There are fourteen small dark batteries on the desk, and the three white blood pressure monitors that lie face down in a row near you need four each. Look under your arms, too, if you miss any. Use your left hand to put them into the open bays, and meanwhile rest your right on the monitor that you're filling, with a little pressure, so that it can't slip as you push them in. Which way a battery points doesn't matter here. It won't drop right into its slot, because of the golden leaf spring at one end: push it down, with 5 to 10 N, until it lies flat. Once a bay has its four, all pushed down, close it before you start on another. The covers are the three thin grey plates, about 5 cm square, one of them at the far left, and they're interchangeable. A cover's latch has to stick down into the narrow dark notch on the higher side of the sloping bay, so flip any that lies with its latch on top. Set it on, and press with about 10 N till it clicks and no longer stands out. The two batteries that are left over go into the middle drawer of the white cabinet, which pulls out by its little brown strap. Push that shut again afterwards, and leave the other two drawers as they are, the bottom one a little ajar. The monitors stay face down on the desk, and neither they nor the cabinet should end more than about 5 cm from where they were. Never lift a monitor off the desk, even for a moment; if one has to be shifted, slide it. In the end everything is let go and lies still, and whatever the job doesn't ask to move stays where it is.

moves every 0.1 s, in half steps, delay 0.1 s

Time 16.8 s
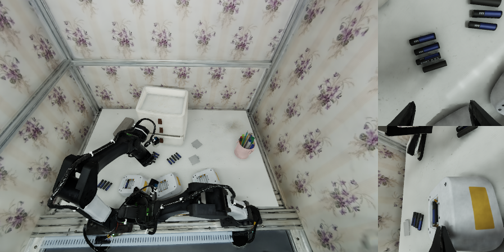C550 R438706317457548577564576487000 L449705355514598516575500434060

L509558546507454499500
L498554524506472501500
L494532515506482501500
L496514519508490502500
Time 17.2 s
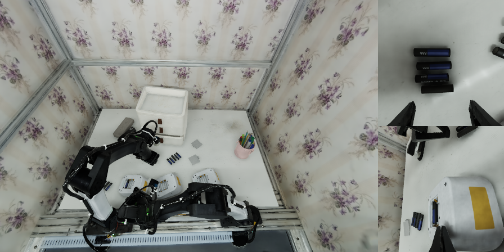C550 R438706317457548577564576487000 L451715358511598517588498452060

L500502525510494503500
L498500524510496503500
L497500521507496504500
L495500520507496504500
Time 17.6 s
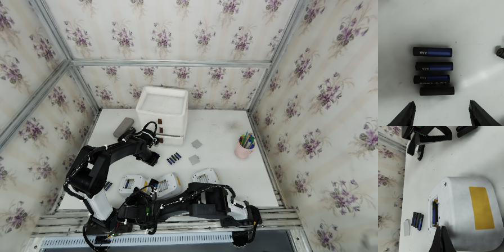C550 R438706317457548577564576487000 L451716359511598518589499454060

L497510521508496502500
L502514522509498500500
L501520514504498500500
L497528501
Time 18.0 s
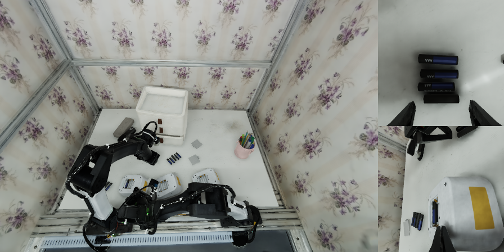C550 R438706317458548577564576487000 L451717361510597520590501455060

L496522495
L496514495
L498504499
hold
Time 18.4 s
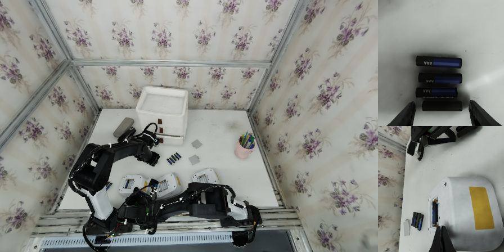C550 R438706317458548577564576487000 L451720361509597521590501456060

L498504499
L497504498
L497504496
L497504496
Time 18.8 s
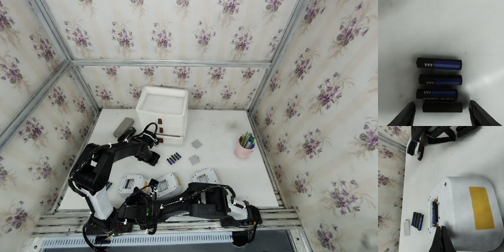C550 R438706317458548577564576487000 L451720361509597521590501456060

hold
hold
hold
L500500500500500500476
L501500498499500502476
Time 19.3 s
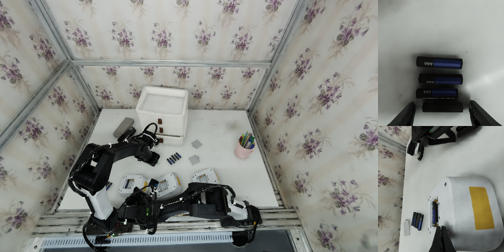C550 R438706317458548577564576487000 L451720361509597521590501456060

L501500498497500501486
L499500497498500499493
L499500497498500499493
L501500498498502499493
L499474486493506501490
L495448472488510500490
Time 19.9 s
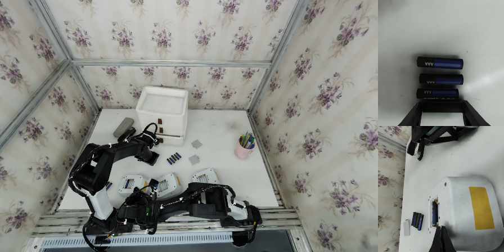C550 R438706317458548577564576487000 L451720361509597522590501456044

L480412450491534495490
L469380437501560487490
L447388418506584481490
L431424397506600481490
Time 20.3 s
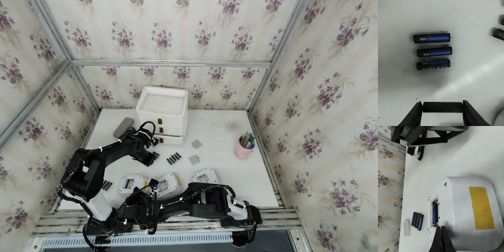C550 R438706317458548577564576487000 L447710355513598516582498443044

L426466374502614485490
L430480367499622486490
L436478381507624483490
L441474393514624483490
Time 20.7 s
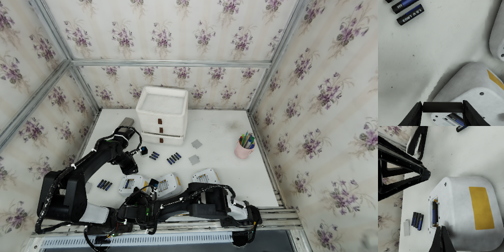C550 R438706317458548577564576487000 L432704339524597507549494413044

L460500416518612485490
L481524432519598487490
L506536453513572489490
L518532471509546489490
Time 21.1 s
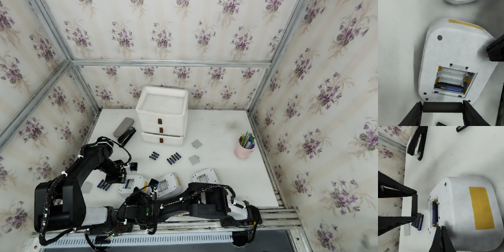C550 R438706317458548577564576487000 L423706327529596497503496400044

L517514494510526490490
L515504502508514491490
L514496503508508491490
L513494501505506491490
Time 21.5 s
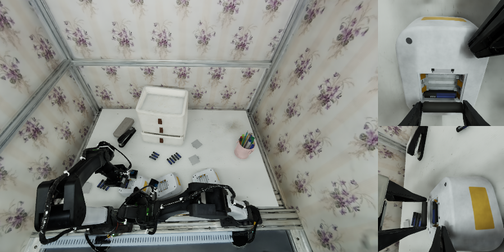C550 R438706317458548577564576487000 L423710325530595496490499400044

L514494499502504492490
L514494496502504492490
L513500498502504492490
L512508500503502495490
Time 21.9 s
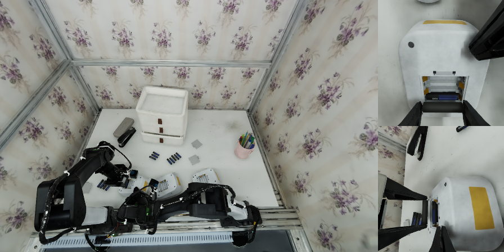C550 R438706317458548577564576487000 L424710325532595496488500401044

L509512500
L509512500
L504508500
L503502504
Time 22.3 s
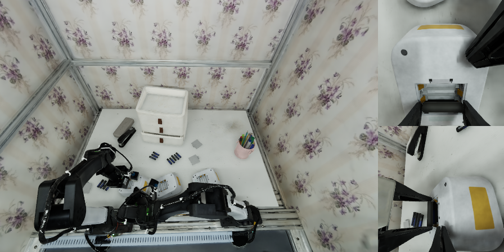C550 R438706317458548577564576487000 L426712324533594496487501401044

L500498504
L500498504
L501498503
L501498503
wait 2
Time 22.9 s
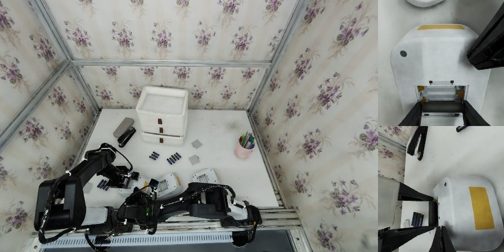C550 R438706317458548577564576487000 L426712324533594497487501401044

hold
L499498502500498500514
L499498502500500500506
hold
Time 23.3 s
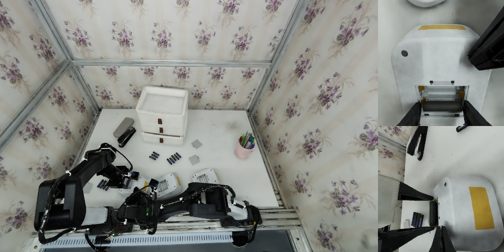C550 R439706317458548577564576487000 L426712324534594497488502401050

hold
hold
hold
hold
L491480500
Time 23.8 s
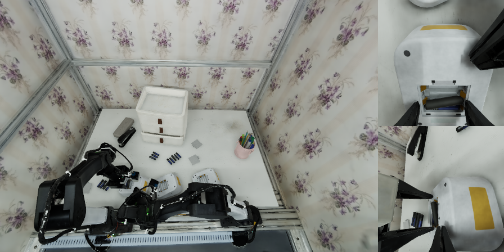C550 R439706317458548577564576487000 L426712325534594498488502401050

L481462501
L484464505
L487476502
L497494498499502502470
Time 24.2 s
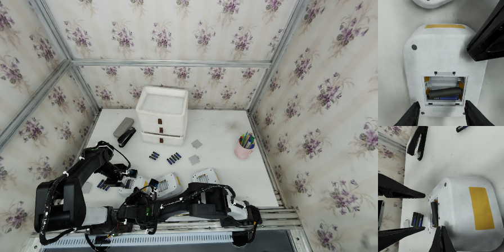C550 R439706317458548577564576487000 L425708325534594497488501401050

L498502503502502501470
L500508504502502501484
L503516504
L503516504
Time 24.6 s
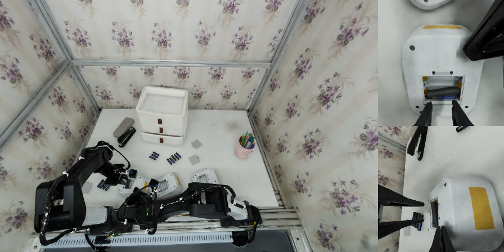C550 R439706317458548577564576487000 L425708325534594496488500401021

L502516501
L502512501
L501510503
L500508500
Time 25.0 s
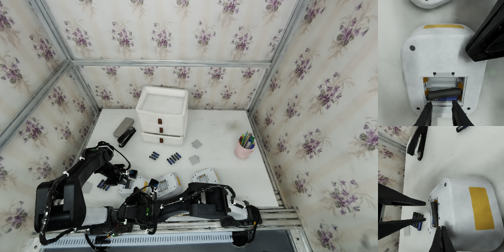C550 R439706317458548577564576487000 L425709325534594497487501401021

L500508500
L502516501
L504520505502500501500
L506524497499500502500
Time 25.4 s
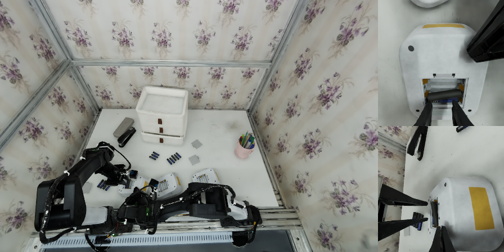C550 R439706317458548577564576487000 L425710325534594496487501401021

L508526491496500500500
L505520491
L503516490
L502510492
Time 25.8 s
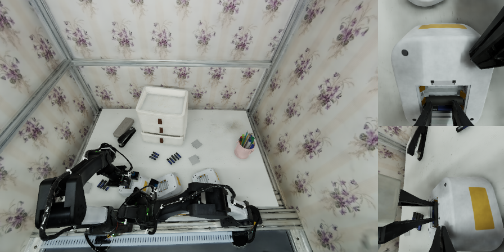C550 R439706317458548577564576487000 L426712325534594496487501401021

L502510492
L501510494
L502510492
L502510492
L502510492
L500492491
L499476490496498500500
L490458494496480500500
L482442499497462501500
L471446511501432503540
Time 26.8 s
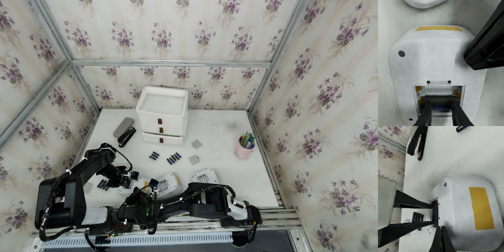C550 R439706317458548577564576487000 L426711323534594495490498400021

L463462513503408504540
L459482507498392503522
L461498501494384503500
L460504503492380502500
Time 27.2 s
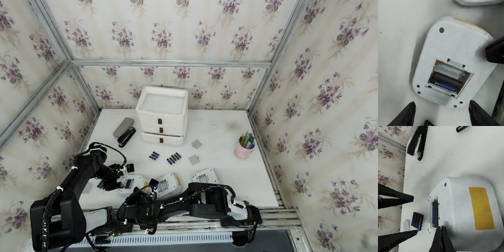C550 R439706317458548577564576487000 L421705324532594511532500405060

L455504507494376506500
L451504509496374507500
L449502508498372508500
L448502510498370508500
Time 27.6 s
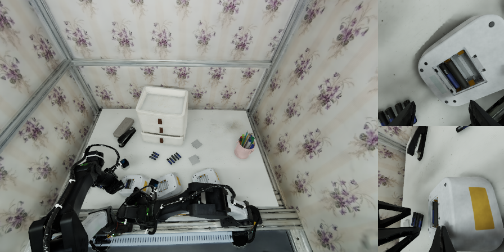C550 R439706317458548577564576487000 L417707323521596521578496438060

L448502510498370508500
L448502510500370509500
L448502507501370510500
L448500507503368511500
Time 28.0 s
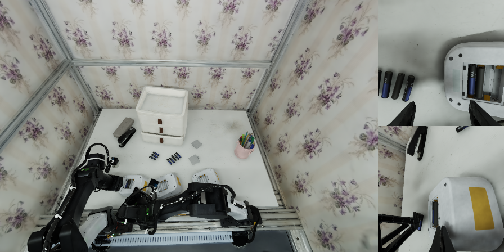C550 R439706317458548577564576487000 L412708322505597523600496493060

L445498508503368511500
L445498508505368512500
L442500509505368512500
L448498515508380511500
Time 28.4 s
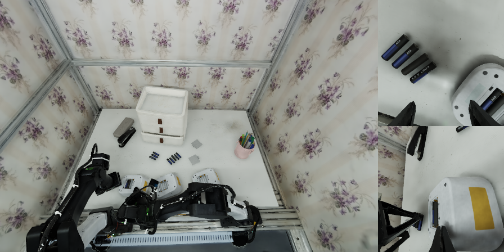C550 R439706317458548577564576487000 L408710321492598517590499544060

L450496520512390511500
L460496523512416511500
L467500523510436510500
L474496522510460510500
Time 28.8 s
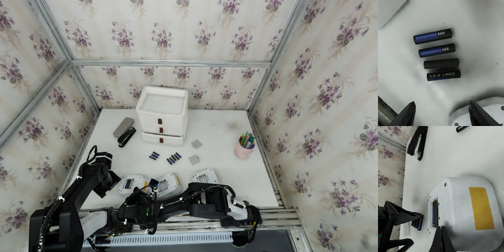C550 R439706317458548577564576487000 L404714320484599506553504584060

L476490523511476513500
L478484522511486513500
L479484518509492512500
L479484518508494511500
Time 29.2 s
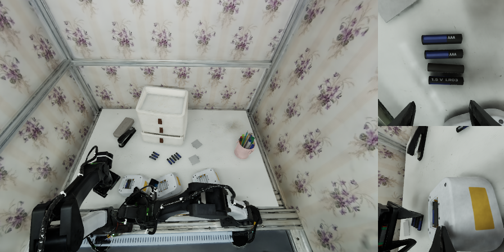C550 R439706317458548577564576487000 L404715320483598505543503590060

L480484516508494511500
L484486516506498510500
L489490512505498507500
L492494507
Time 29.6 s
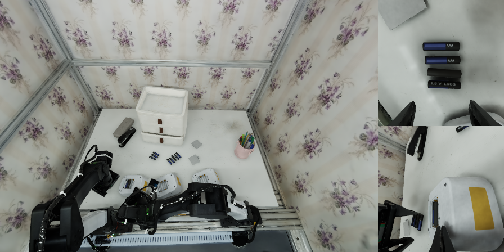C550 R439706317458548577564576487000 L402714322479598507541503591060

L496498503
hold
hold
hold
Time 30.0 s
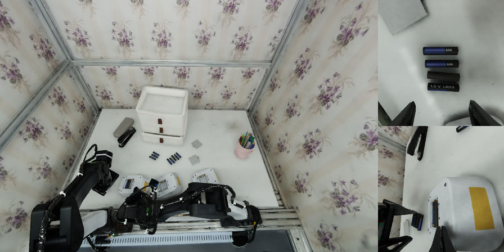C550 R439706317458548577564576487000 L401713322478597507541503591060

L495510509503504499500
L489520519505508498500
L488530516503510499500
L492540507498510499500
L500544491495510497500
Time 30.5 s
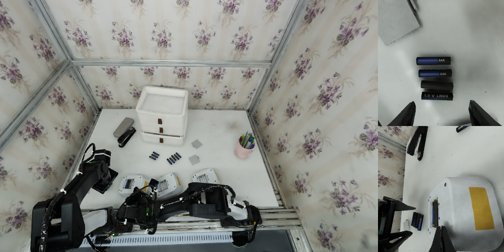C550 R439706317458548577564576487000 L399714325477597511541500591060

L504542484493506496500
L506532485493506496500
L506524485493504496500
L508518486495504497500
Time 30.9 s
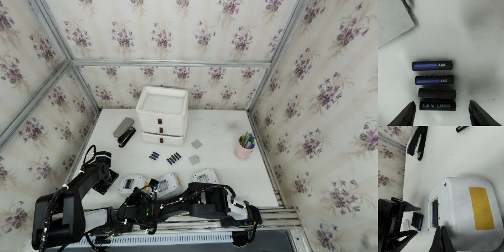C550 R439706317458548577564576487000 L399718326477597510543501590060

L507516483495504497500
L507516483493504496500
L507516483493504496500
L508514486496502495500
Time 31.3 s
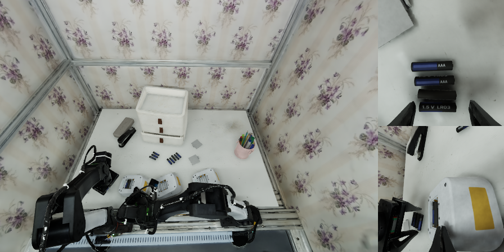C550 R439706317458548577564576487000 L399719325477597510544501590060

L506510490
L503506495
hold
hold
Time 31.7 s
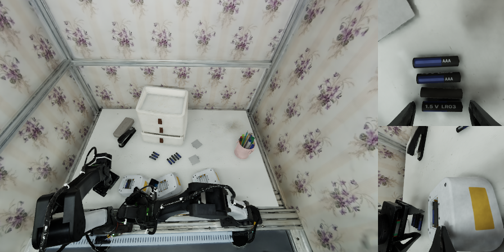C550 R439706317458548577564576487000 L400720324478597509545502589060

hold
hold
L500500500499500502477
L500500500499500502477
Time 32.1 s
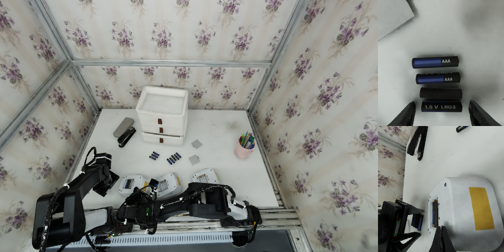C550 R439706317458548577564576487000 L399720324479597509545502589055

L500500500500500500486
L500500500500500500493
L500500500500500500493
L500500500500500500493
L508472493497514498490
L515444485494528494490
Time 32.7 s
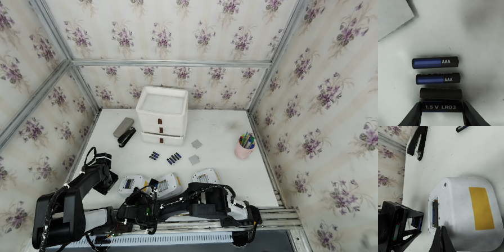C550 R439706317458548577564576487000 L399720324479597509545502589044

L530430496501562494490
L540428511510588494490
L548454509508608493490
L552472506507618495490
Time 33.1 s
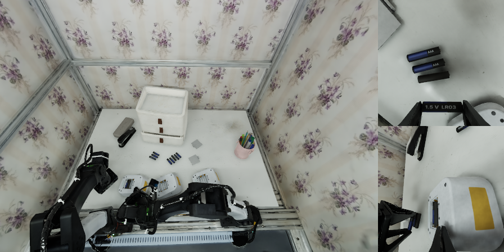C550 R439706317458548577564576487000 L403712324484597517567498574044

L551480508507622495490
L550484505509626496490
L549488502509626496490
L548488500511626497490
